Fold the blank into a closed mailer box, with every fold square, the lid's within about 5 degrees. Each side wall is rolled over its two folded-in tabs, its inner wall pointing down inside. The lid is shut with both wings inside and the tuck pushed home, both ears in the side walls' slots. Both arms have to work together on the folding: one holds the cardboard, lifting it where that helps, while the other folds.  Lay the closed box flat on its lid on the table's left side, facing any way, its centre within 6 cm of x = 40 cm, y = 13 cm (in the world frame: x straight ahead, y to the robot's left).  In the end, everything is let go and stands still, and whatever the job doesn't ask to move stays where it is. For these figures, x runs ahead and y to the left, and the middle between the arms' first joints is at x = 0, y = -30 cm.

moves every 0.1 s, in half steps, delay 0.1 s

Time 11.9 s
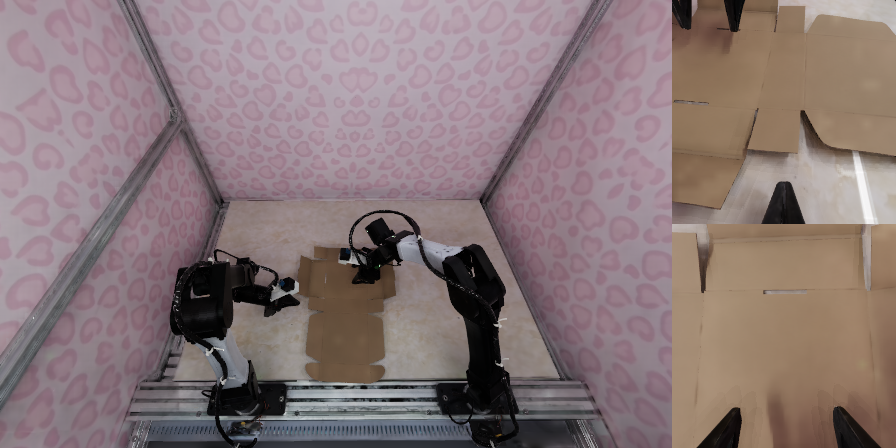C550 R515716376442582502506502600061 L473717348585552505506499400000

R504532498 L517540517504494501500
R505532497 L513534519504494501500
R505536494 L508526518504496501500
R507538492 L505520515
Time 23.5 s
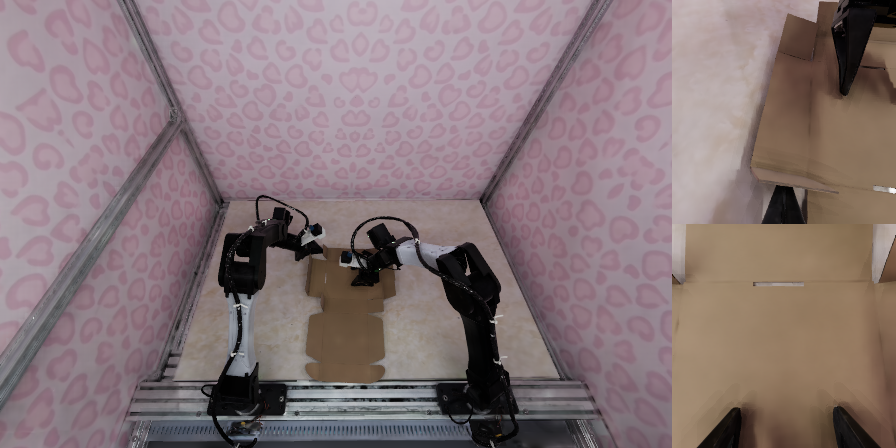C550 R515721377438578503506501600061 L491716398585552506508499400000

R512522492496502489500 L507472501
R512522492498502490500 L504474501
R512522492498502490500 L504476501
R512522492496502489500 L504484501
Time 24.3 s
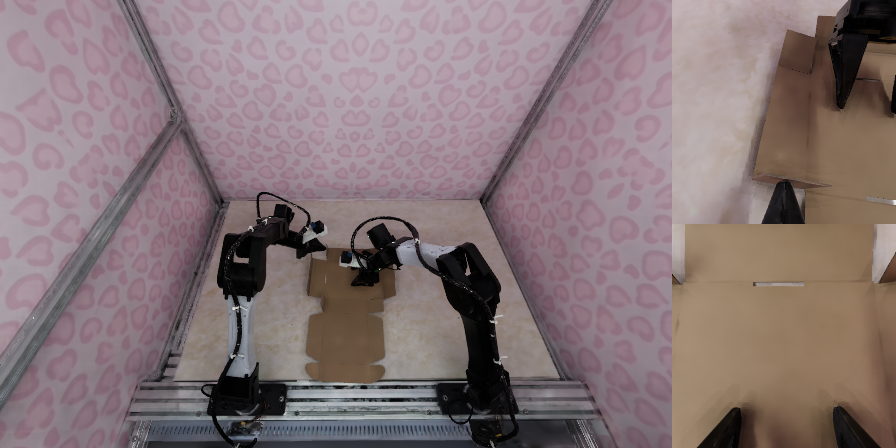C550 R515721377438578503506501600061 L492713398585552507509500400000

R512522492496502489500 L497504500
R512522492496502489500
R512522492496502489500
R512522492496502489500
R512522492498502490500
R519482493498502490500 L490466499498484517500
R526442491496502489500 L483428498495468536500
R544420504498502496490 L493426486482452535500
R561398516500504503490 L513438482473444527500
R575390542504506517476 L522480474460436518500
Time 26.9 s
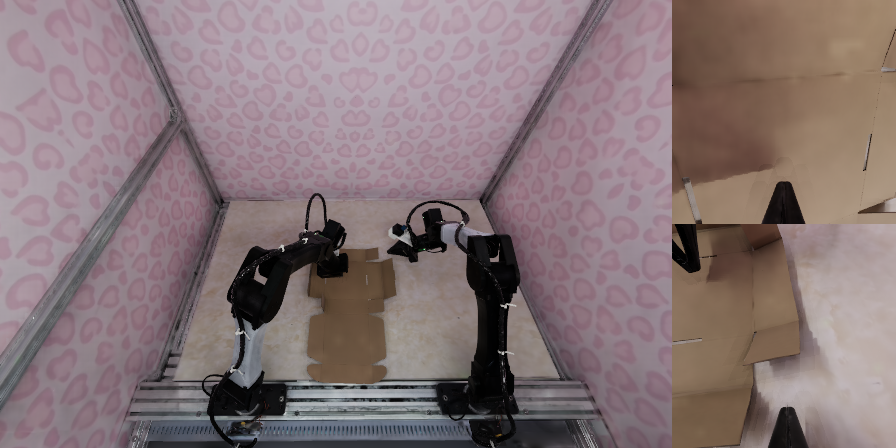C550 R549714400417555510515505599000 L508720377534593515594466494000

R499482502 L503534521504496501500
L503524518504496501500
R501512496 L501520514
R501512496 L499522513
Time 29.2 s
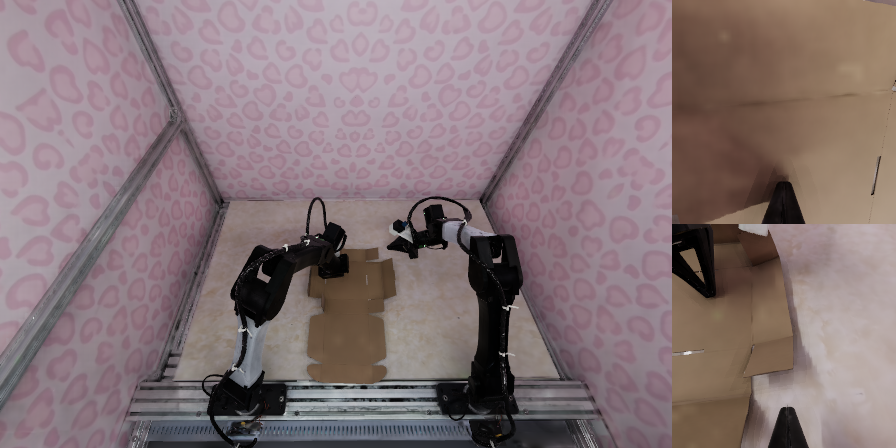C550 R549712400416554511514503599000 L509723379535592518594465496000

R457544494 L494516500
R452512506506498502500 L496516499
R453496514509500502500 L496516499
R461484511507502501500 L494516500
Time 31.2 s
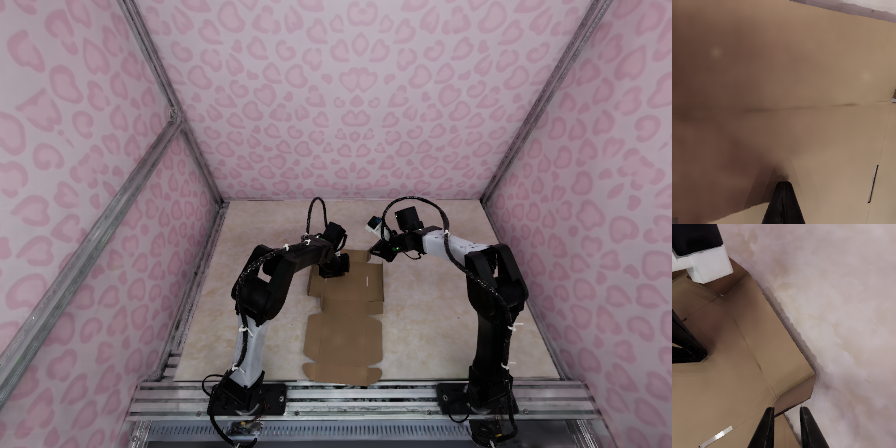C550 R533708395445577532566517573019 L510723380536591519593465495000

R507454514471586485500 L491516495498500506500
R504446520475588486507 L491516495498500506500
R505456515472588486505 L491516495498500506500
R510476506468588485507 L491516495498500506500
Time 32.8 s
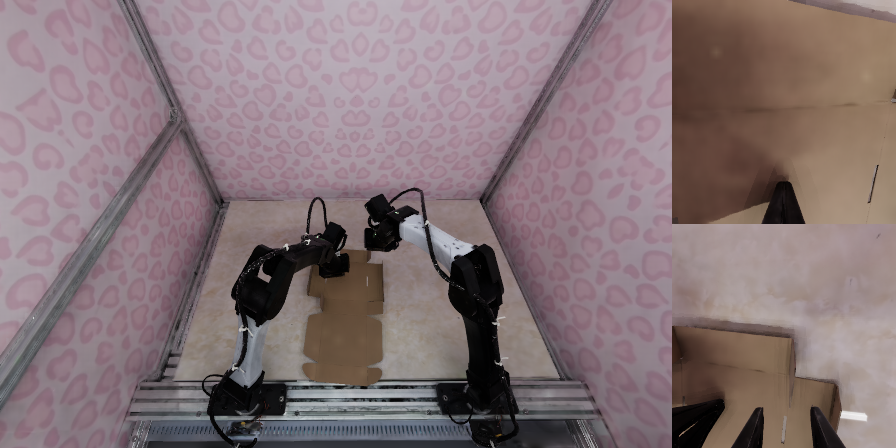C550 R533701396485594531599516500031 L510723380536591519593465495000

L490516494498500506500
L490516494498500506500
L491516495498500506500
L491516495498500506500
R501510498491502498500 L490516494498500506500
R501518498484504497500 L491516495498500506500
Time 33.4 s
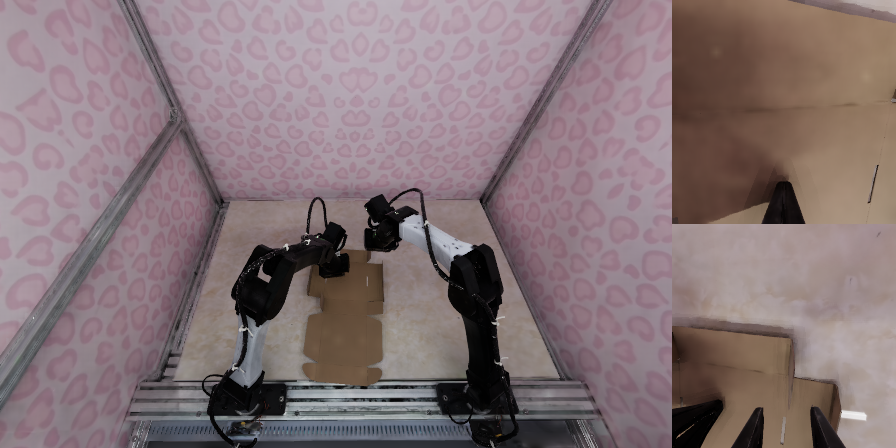C550 R533702396485594531599515500031 L510723380536591519593465495000

R502526494477508493500 L491516495498500506500
R506530487471510491500 L491516495498500506500
R506532484477508493500 L490516494498500506500
R508532485483506495500 L490516494498500506500
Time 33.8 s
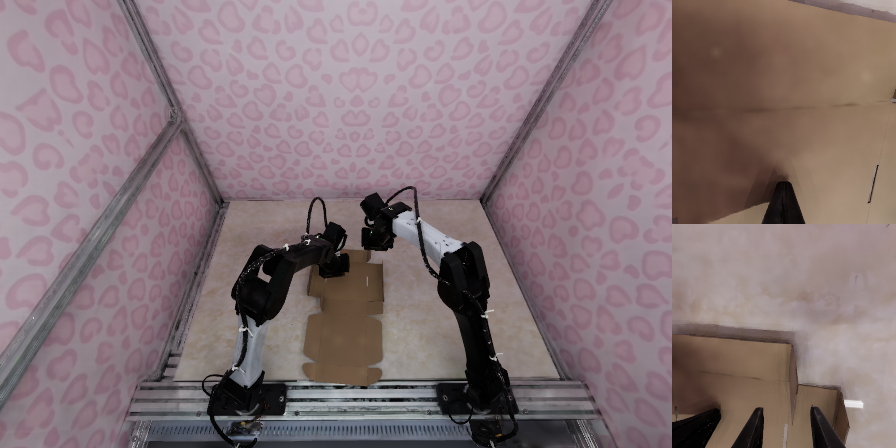C550 R532706398490597523599512496031 L510723380536591519593465495000

R508530485489504498500 L491516495498500506500
R504526493492502501495 L491516495498500506500
R501526496493502502495 L491516495498500506500
R500526497496502502495 L490516494498500506500
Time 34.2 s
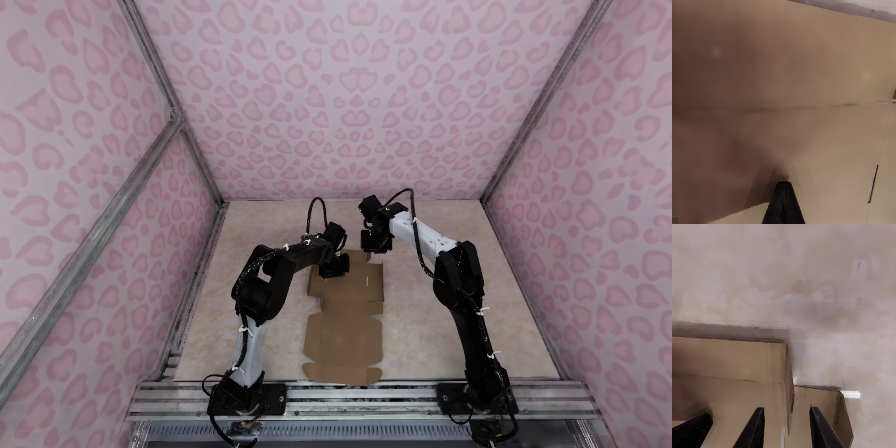C550 R533709397491598520599510495027 L510723380536591519593465495000

R497526500 L490516494498500506500
R497526500 L490516494498500506500
R500526497496500502495 L490516494498500506500
R501524496494500500495 L491516495498500506500
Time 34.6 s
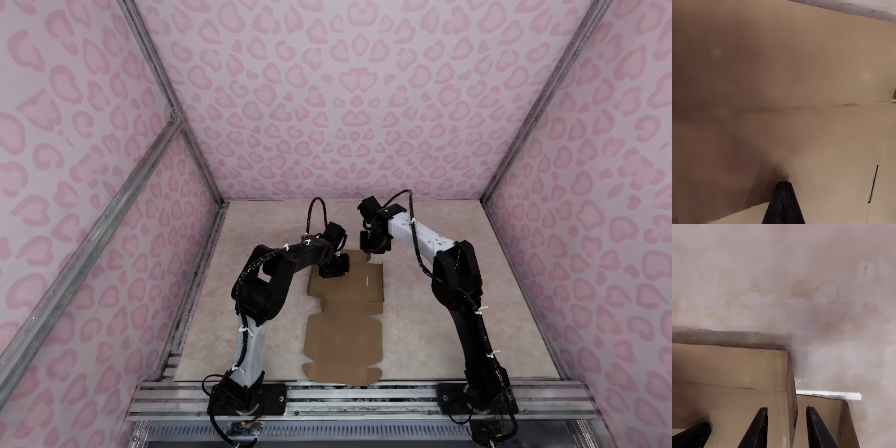C550 R532711398491597521599510495024 L510723380536591519593465495000

R501520493494500500495 L491516495498500506500
R502516491494500500495 L490516494498500506500
R501512493496500502495 L490516494498500506500
R502510494496500502495 L491516495498500506500
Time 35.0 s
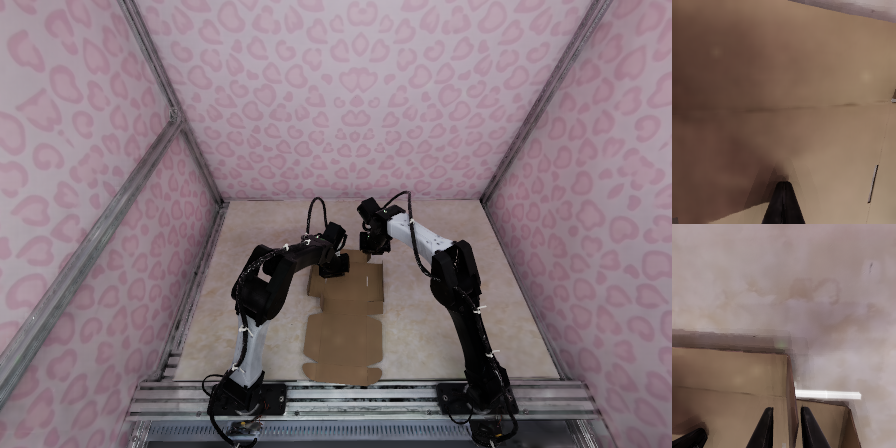C550 R532713398491598520599510495017 L510723380536591519593465495000

R501510493496502502495 L491516495498500506500
R502510491496502502495 L491516495498500506500
R502508494496500502495 L491516495498500506500
R503504497497500500495 L491516495498500506500
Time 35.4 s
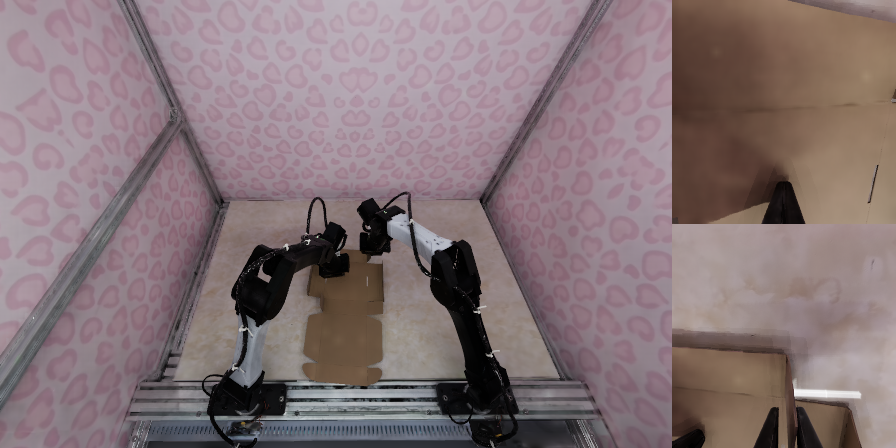C550 R532714397491598519599510495010 L510723380536591519593464495000

L491516495498500506500
L490516494498500506500
L490516494498500506500
L491516495498500506500
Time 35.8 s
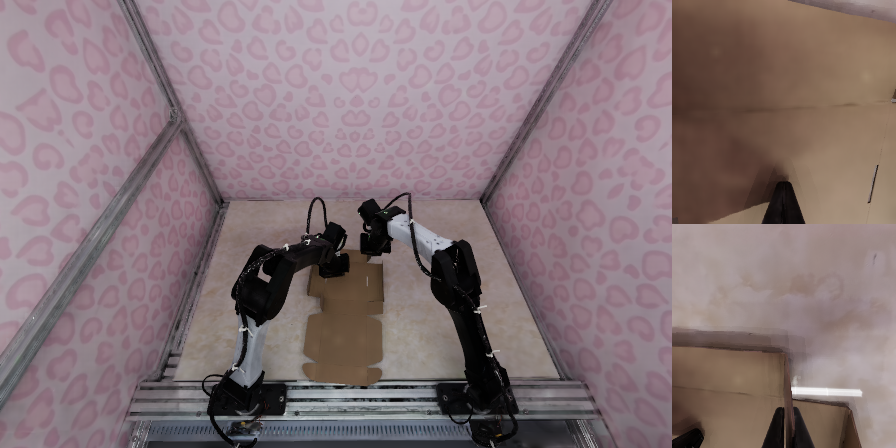C550 R533714397491598518599510495005 L510723380536591519593464495000

L491516495498500506500
R500498500500500500495 L490516494498500506500
R499498502500500500495 L490516494498500506500
L490516494498500506500
L490516494498500506500
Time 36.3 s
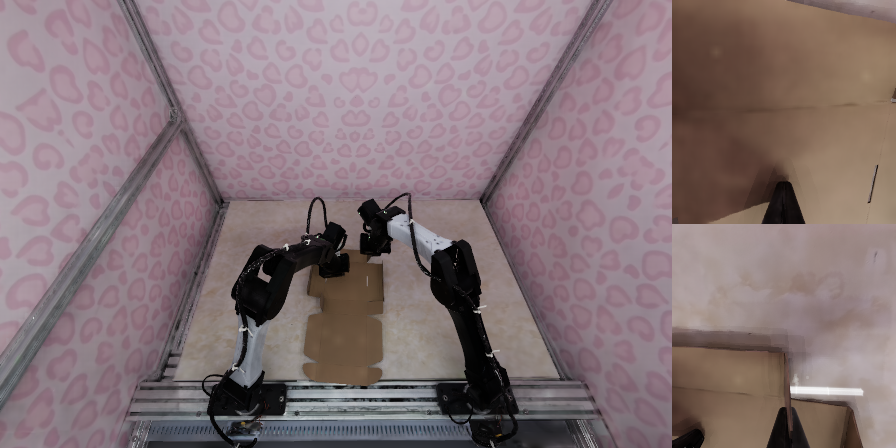C550 R532714397491598518599510494001 L510723380536591519593464495000

L490516494498500506500
R500496500500500500508 L490516494498500506500
L490516494498500506500
L490516494498500506500
L490516494498500506500
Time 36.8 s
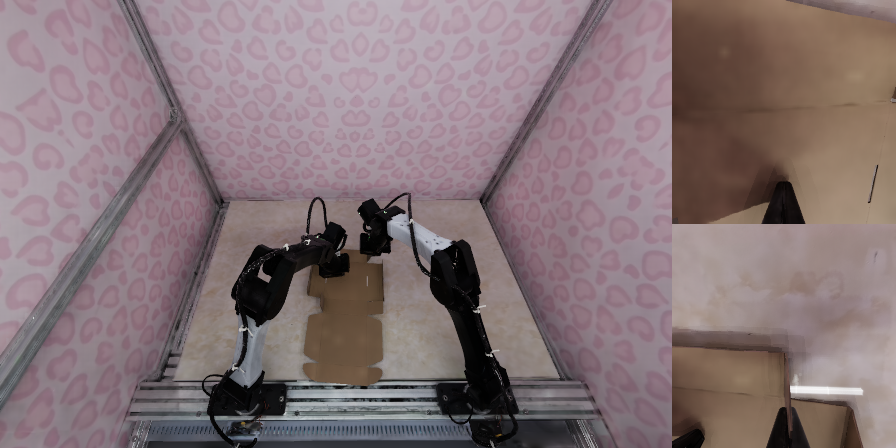C550 R532714397491598518599510494001 L510723380536591519593464495000

L491516492498500506500
L491516492498500506500
L491516492498500506500
L490516494498500506500
L490516494498500506500
L490516494498500506500
L490516494498500506500
L490516494498500506500
L490516494498500506500
R498494493513498498500 L490516494498500506500
R497492482522496493500 L490516494498500506500
R501494472532496491500 L490516494498500506500
R501494469536496489500 L491516492498500506500
R500496463536496489500 L491516492498500506500
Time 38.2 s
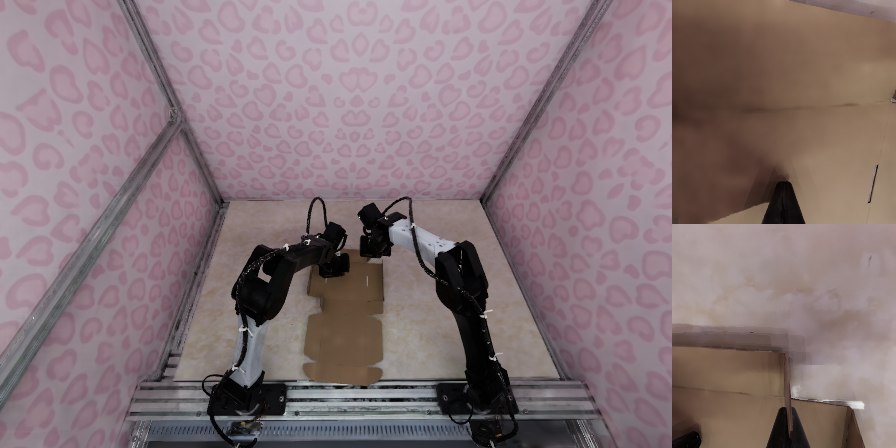C550 R532714396492595531599510496001 L510723380536591519593464495000

R500500457533496489500 L490516494498500506500
R500504455529494488500 L490516494498500506500
R500508455523494489500 L490516494498500506500
R500512455518494489500 L490516494498500506500
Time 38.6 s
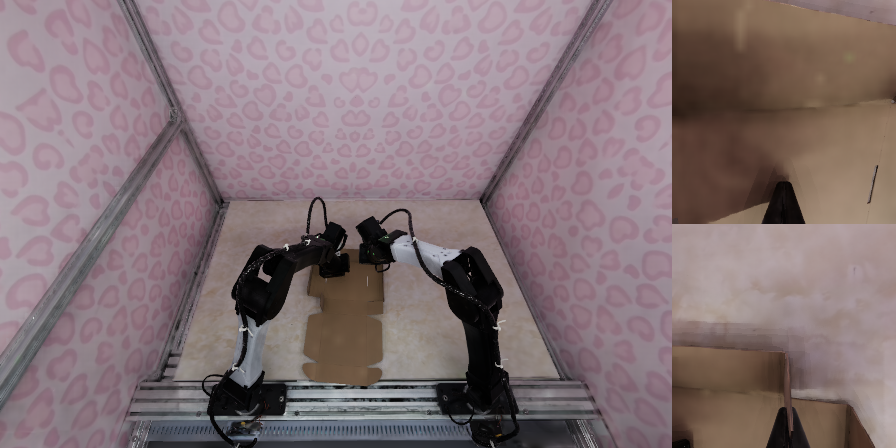C550 R532713393495587549600507497001 L510723380536591519593464495000

R502512459509494489500 L490516494498500506500
R501514456506494490500 L490516494498500506500
R503518454506492490500 L490516494498500506500
R501522450508492488500 L490516494498500506500
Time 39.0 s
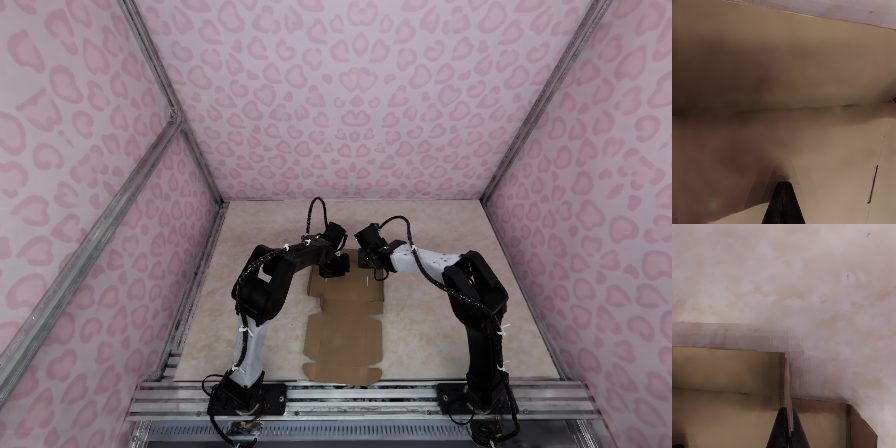C550 R532713392497582557600506497001 L510723380536591519593464495000

R501524450508492488500 L491516492498500506500
R503524452499492489500 L491516492498500506500
R503524454495492490500 L490516494498500506500
R504524456489492491500 L490516494498500506500
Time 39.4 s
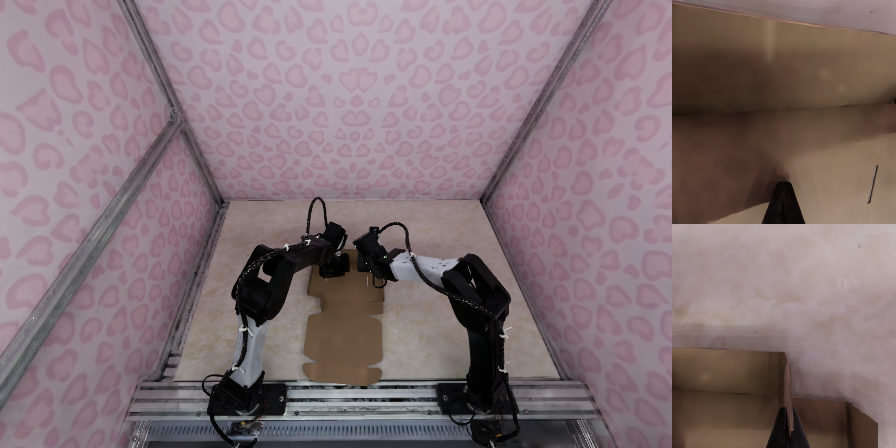C550 R532713391499577563600504497001 L510723380536591519593464495000

R503524454489490491500 L490516494498500506500
R503524454488490492500 L491516492498500506500
R503524454488490492500 L490516494498500506500
R504524459487490491500 L490516494498500506500
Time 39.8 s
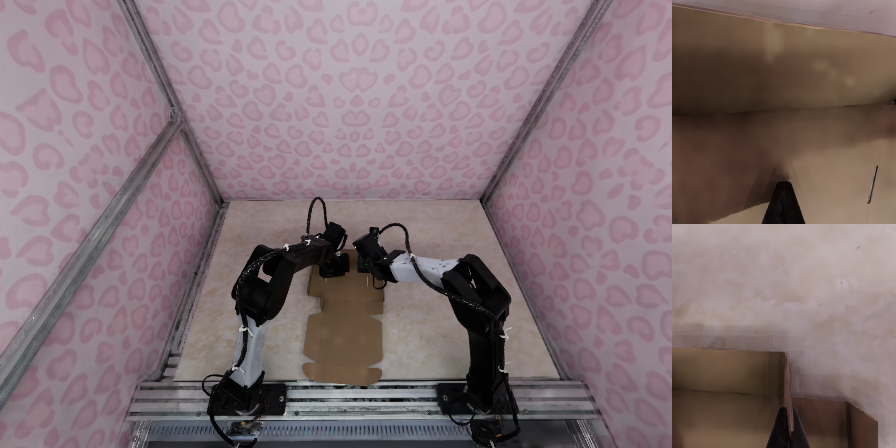C550 R532713390499576565600504497002 L510723380536591519593464495000

R503522463487492491500 L490516494498500506500
R501520469488492492500 L488516492496500507500
R501520472488492492508 L488516492496500507500
R501520477490494494500 L488516492496500507500
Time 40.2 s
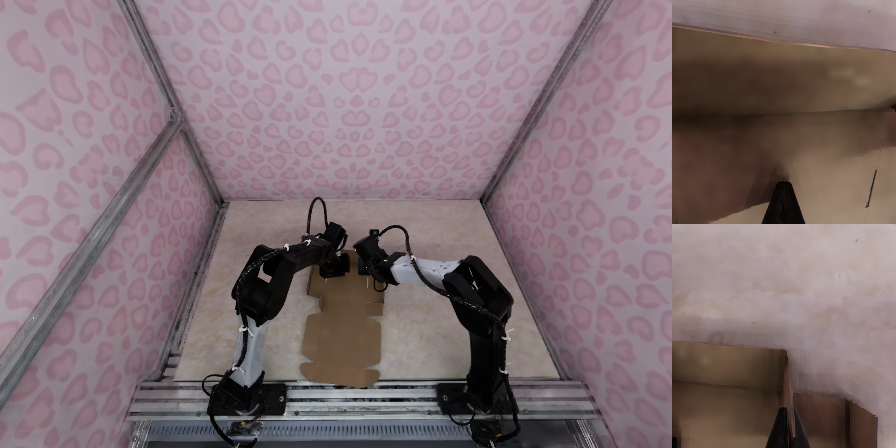C550 R532713388500577564600502498002 L510723380536591519593464495000

R499518483490494496500 L490516494498500506500
R499516489493496499500 L488516492496500507500
R499514492494498500500 L490516494498500506500
R500512494 L490516494498500506500
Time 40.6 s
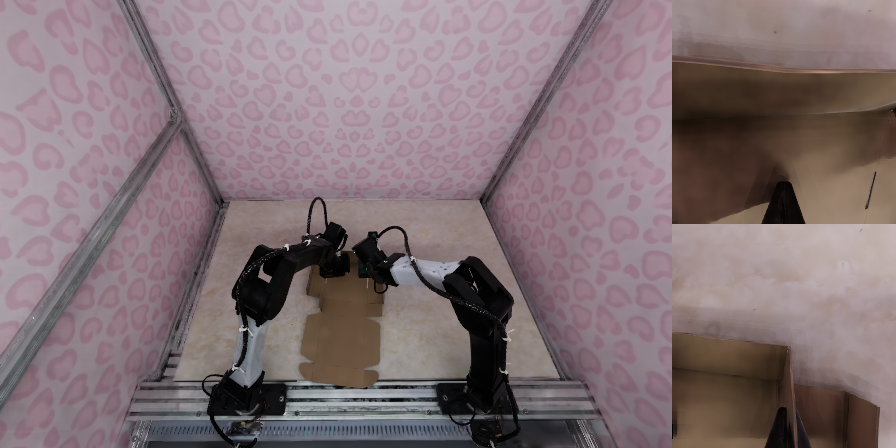C550 R532714386500579562600499500003 L510723380536591519593464495000

R500510497 L488516492496500507500
R500510500 L490516494498500506500
R499506504 L490516494498500506500
R499504507 L490516494498500506500
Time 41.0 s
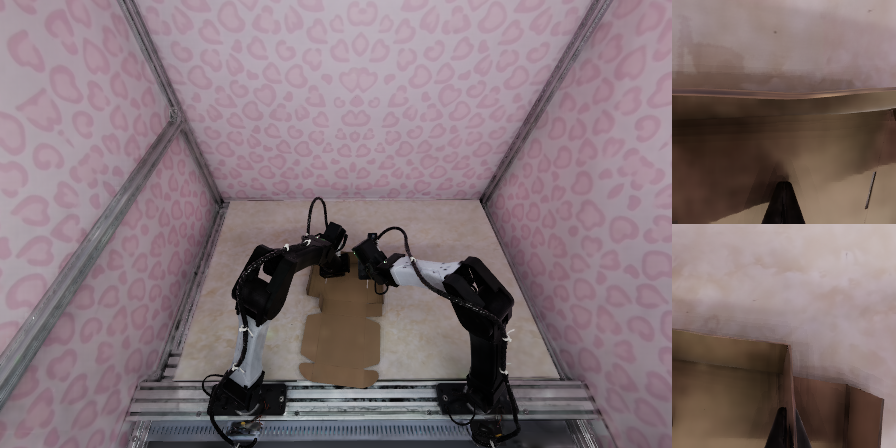C550 R532715384500581559600499501003 L510723380536591519593464495000

R499502510 L490516494498500506500
R498498514506504502500 L490516494498500506500
R498492520509504502500 L490516494498500506500
R499488523510506504500 L490516494498500506500
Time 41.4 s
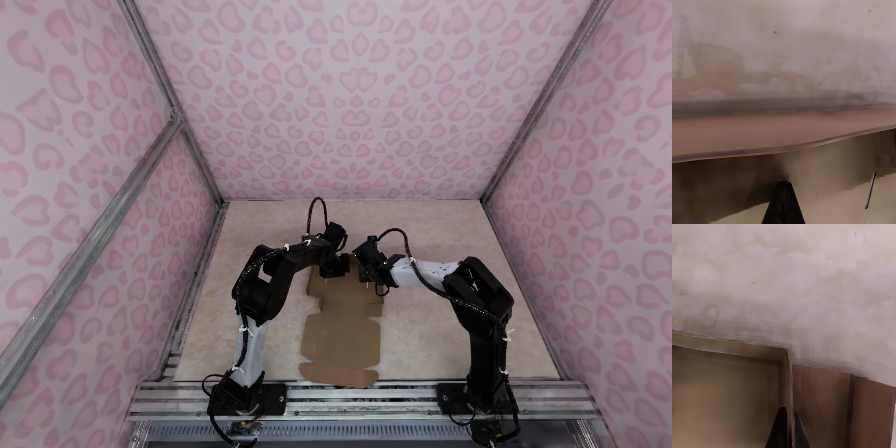C550 R532717383499583556600499503002 L510723380536591519593464495000

R500486524511506502500 L490516494498500506500
R500484524511506502500 L488516492498500506500
R500484524510506504500 L488516492498500506500
R499482523510506504500 L490516494498500506500
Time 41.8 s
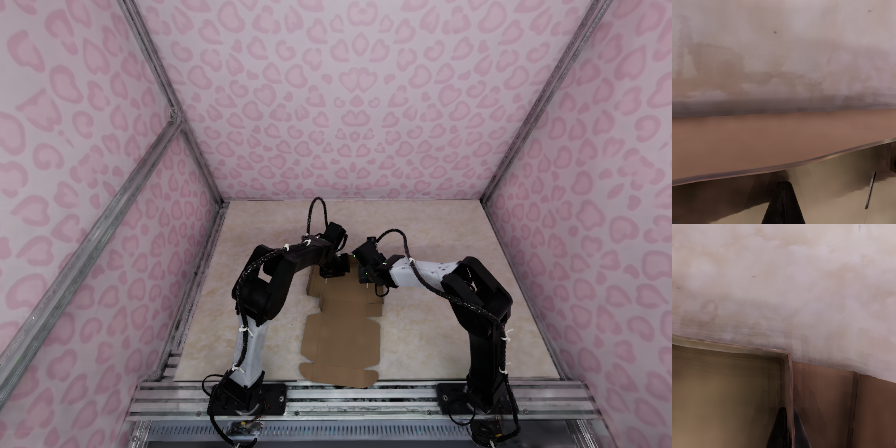C550 R532718382499583556600498504002 L510723380536591519593464495000

R499482523510506504500 L489516491496500507500
R499480523510506504500 L489516491496500507500
R500480521510506504500 L489516491496500507500
R498480520510504504500 L488516489496500507500
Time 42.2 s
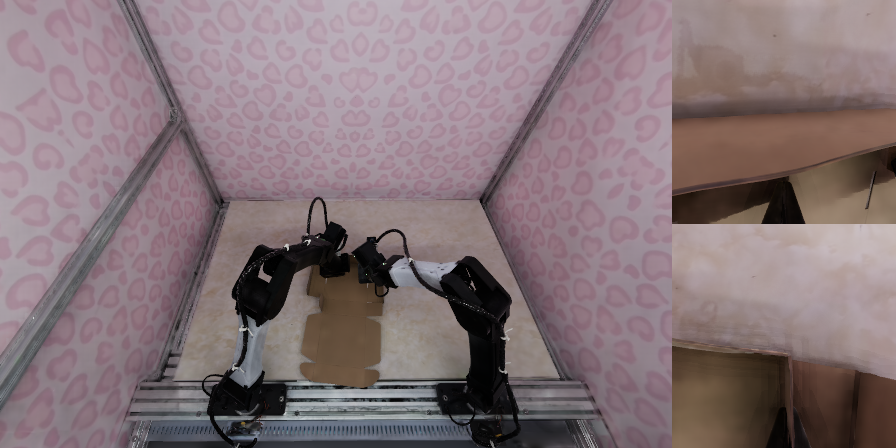C550 R532719382499583556600498503002 L510723380536591520593464495000

R497480519509504502500 L488516489496500507500
R497480516507504504500 L486516488495500506500
R497480513507502504500 L486516488495500506500
R495480512506502502500 L488516487493500508500
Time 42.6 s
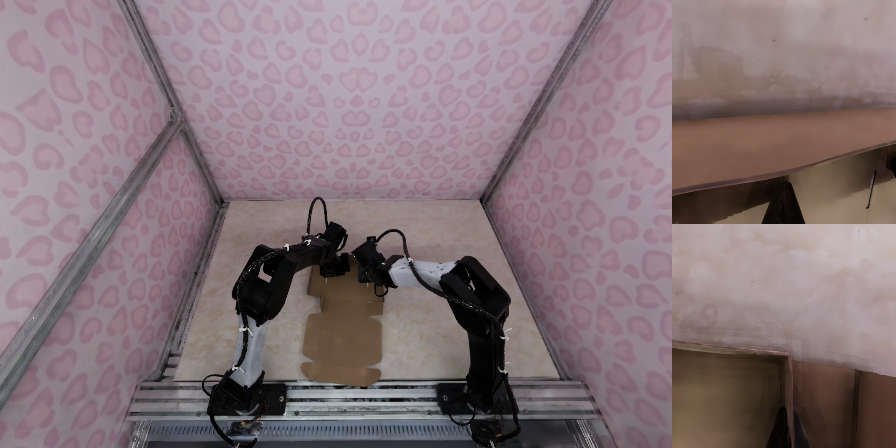C550 R532719383500582557600498503002 L510723381536591520593464495000

R495482509506502502500 L489516485493500508500
R495482509506502502500 L486516485493500508500
R498486509 L486516485493500508500
R499488507 L486516485493500508500
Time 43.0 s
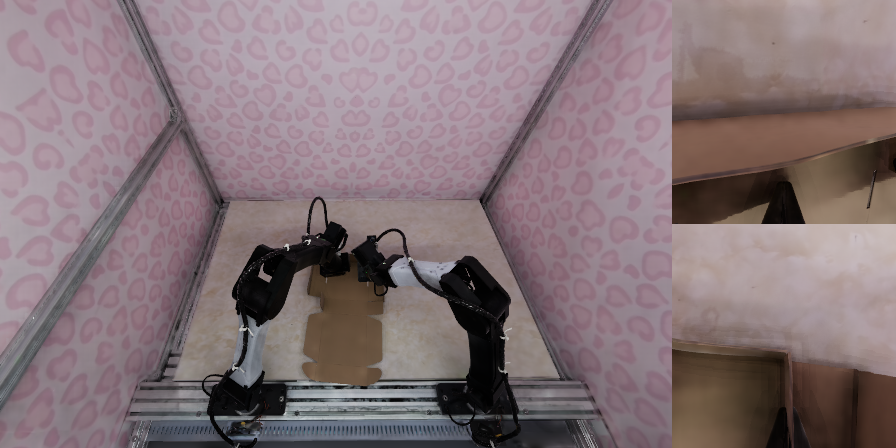C550 R532718384500582558600499502002 L510723381536591521593464494000

R498488506 L488516484493500508500
R497490503 L485516484493500508500
R497490503 L485516484493500508500
R497492503 L485516484492500506500
R499492502 L486516482492500506500
R499492502 L486516482492500506500
R499492502 L487516481492500506500
R498494499502498501514 L487516481492500506500
